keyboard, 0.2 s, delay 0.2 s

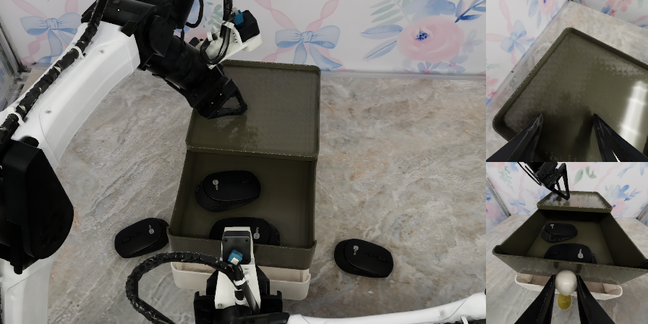R -8 600 290, 1 36 93, 100 -2 0, 29. L -25 555 569, 58 77 27, 43 -1 -90, 70. Camera 778, -1 79 61, 100 1 0

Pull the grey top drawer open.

R> s4 x6
